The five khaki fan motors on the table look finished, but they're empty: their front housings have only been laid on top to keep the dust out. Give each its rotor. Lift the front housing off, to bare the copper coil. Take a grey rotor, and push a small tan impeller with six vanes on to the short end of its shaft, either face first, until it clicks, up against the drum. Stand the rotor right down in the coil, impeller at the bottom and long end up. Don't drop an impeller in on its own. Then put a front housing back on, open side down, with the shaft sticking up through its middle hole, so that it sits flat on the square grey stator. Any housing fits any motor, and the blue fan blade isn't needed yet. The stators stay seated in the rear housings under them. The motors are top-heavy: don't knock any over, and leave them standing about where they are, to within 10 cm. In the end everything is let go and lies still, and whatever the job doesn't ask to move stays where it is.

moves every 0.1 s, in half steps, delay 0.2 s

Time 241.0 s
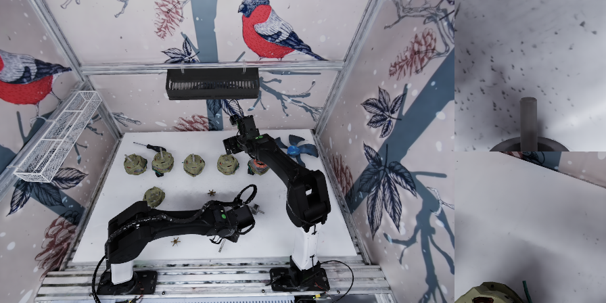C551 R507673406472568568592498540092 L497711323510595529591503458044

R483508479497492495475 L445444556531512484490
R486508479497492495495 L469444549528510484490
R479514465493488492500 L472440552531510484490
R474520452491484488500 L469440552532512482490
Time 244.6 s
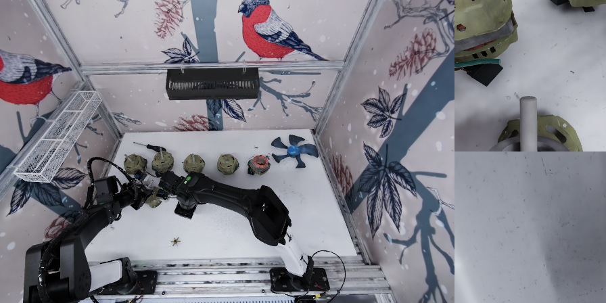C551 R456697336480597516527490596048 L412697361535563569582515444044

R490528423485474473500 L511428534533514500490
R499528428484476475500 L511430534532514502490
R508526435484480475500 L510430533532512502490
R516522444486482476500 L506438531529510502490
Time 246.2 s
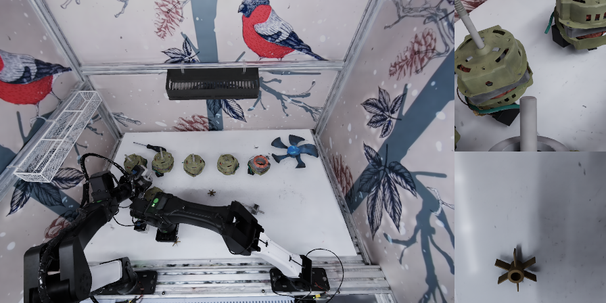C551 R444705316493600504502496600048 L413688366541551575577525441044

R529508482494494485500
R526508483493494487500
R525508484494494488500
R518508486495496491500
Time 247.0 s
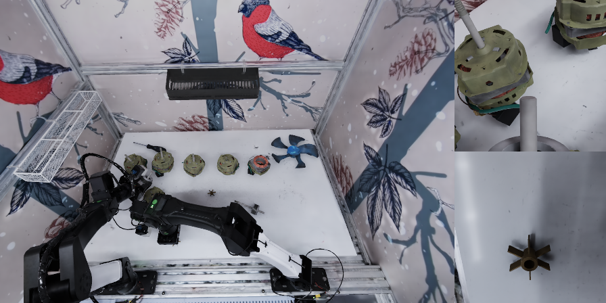C551 R447705313498600501499499600048 L413688366541551575577525441044

hold
hold
hold
hold
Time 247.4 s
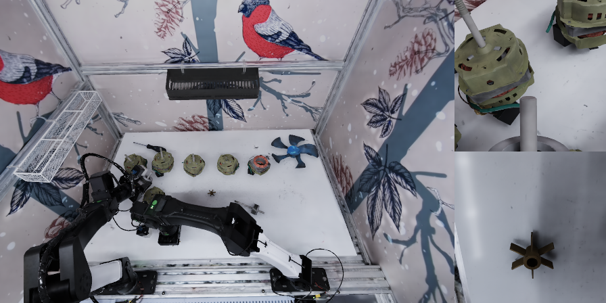C551 R447706313499600501499499600048 L413688366540552575577525442044

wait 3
R500514503
R502528501500498500500
R500540503
R493536505501498506500
R488530509502496507500
R485520509503496510500
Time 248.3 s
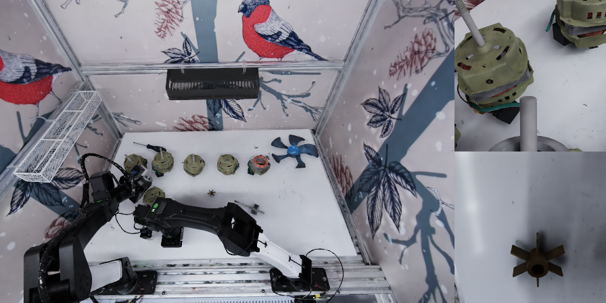C551 R450712312503600499499501600048 L413688366540552575577525442044

R485514509503498510500
R488514509502498507500
R488508509502498507500
R488506509502498507500
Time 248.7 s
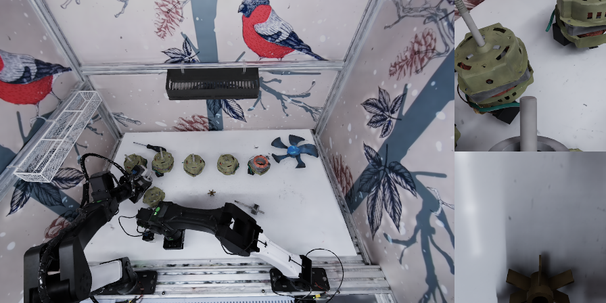C551 R450717312503600500498500600048 L413688366540552575577525442044

R492512507
R494514508
R494508508
R494504508
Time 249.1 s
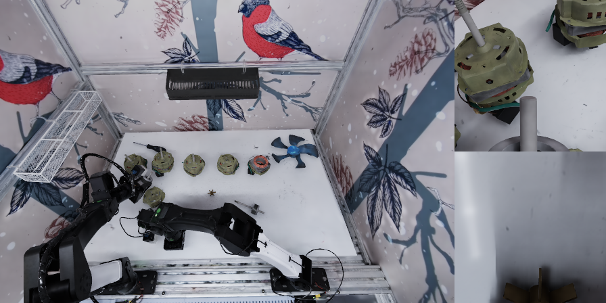C551 R449719312501600500497500600048 L413688366540552575577525442044

R494502508
R495500506
R497500508
R498500506
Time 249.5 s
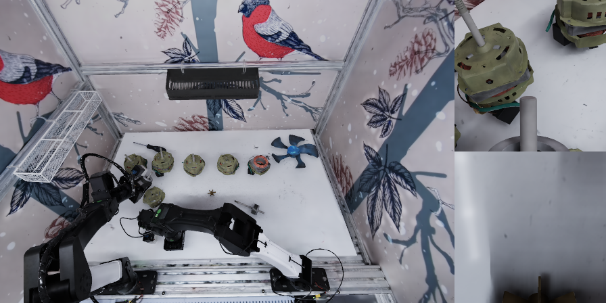C551 R449720312500600500497500600048 L413688366540552575577525442044

R499500504
hold
hold
hold
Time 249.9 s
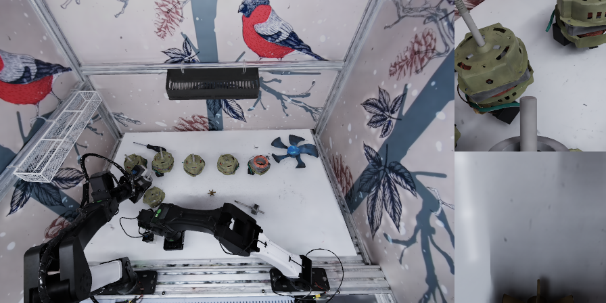C551 R448720312500600500496500600048 L413688366540552575577525442044

hold
R500500500500500500476
R500500500500500500476
R500500500500500500488
R500500500500500500494
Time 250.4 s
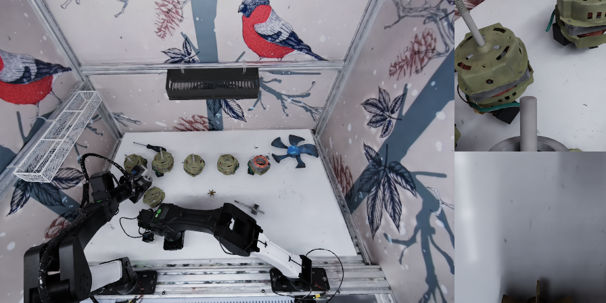C551 R448720313500600500496500600034 L413688366540552575577525442044

R500500500500500500494
R500500500500500500494
R500492500
R500486500
R502466501
R499448502
R508430506499506507490
R517422511497510513490
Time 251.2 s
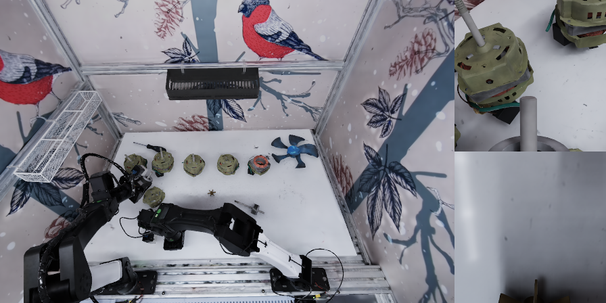C551 R448719312500600500496500600032 L413688366540552575577525442044

R540418514493520522504
R546404519491528534500
R544398522491534547500 L515500494500504500490
R533402523491536554500 L530500488500510500490
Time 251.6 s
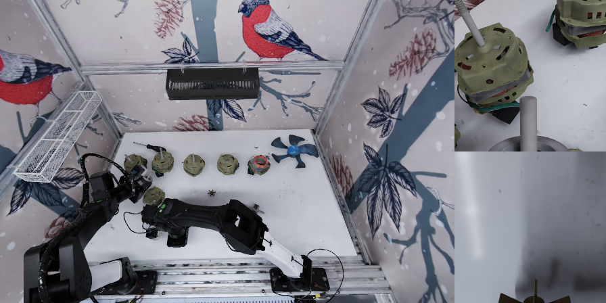C551 R455714314500600498501502600032 L413688366540552575577525442044

R525412520491536554500 L554500474500520500490
R519418520491534554500 L575500460500528500490
R504432514492526545500 L569504461500526500490
R500436513492524542500 L573510453498528499490
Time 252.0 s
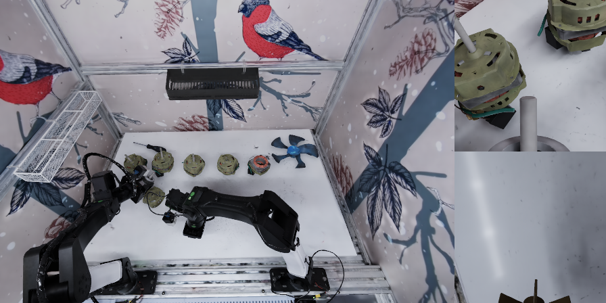C551 R467704317482598495518508598032 L417687365543552574575525439044

R503436512493522541500 L577512451497530498490
R513436513493524541500 L587510444497536498490
R504438511497518533500 L569508455497528498490
R503436512497518536500 L566508455497528498490
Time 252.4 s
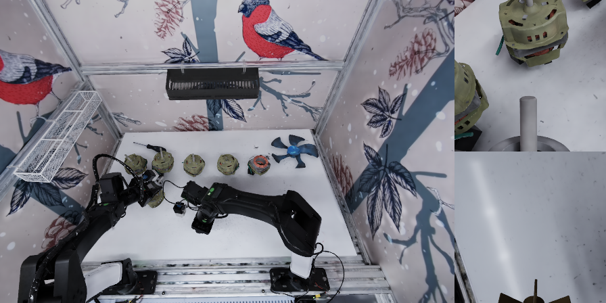C551 R472699319467594494528516595032 L428687360552552568566526429044

R506438512497520536500 L571510452497530498490
R520438510493522538500 L585510444497534498490
R510440513495518532500 L567508454498528499490
R506436515497516533500 L563508453498526499490
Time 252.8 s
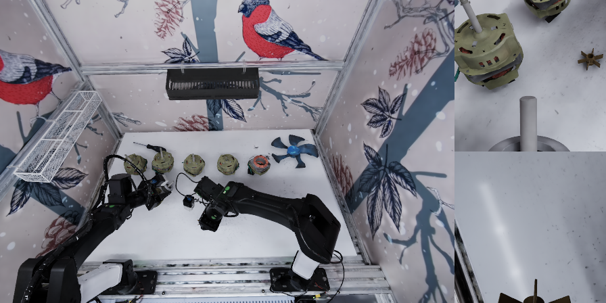C551 R477695321457590496535521591032 L438687355562552560555526421044

R509438512496518535500 L566508452497528500490
R521438509494520536500 L578508447497532500490
R513440510497516533500 L560510456497524500490
R510436513498516534500 L555508462497522500490
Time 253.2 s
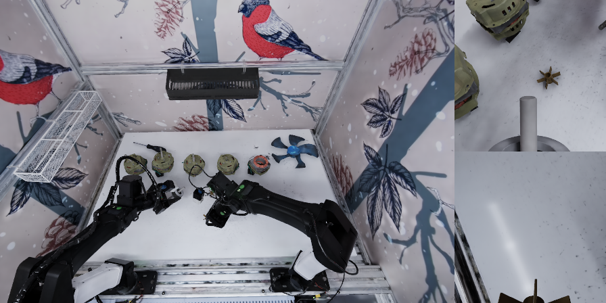C551 R482690323447585498542528586032 L450687349570551549542526413044

R511438511497516536500 L560508463497524500490
R521438512496520538500 L573508459497528500490
R514440511498516532500 L559504467498522499490
R507440511500514533500 L553494478502518497490
